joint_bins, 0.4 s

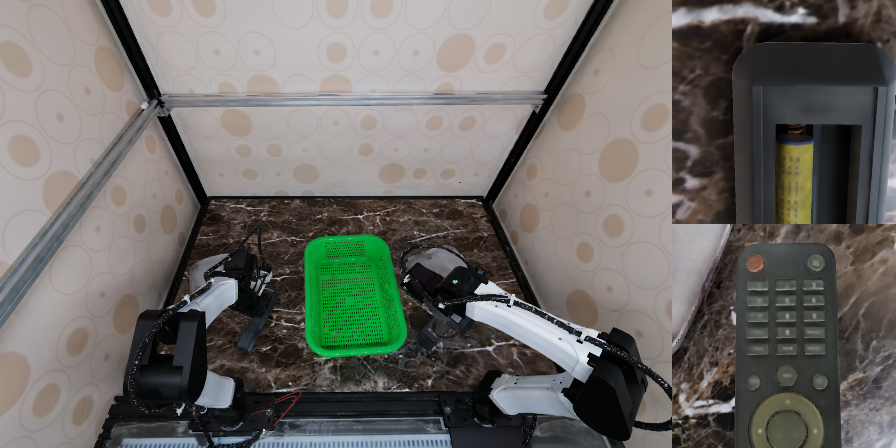R joints 42 74 56 -73 35 93, 209 -245 152, 38 -43 -82, -76 -64 -1, 73. L joints -2 84 42 -36 4 17, 264 282 35, 21 -8 -98, -34 -94 0, 5. Camera -129 65 881, 65 -1 -76, -1 -100 1

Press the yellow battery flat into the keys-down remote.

128 128 128 128 128 128 200 128 127 129 133 129 129 13
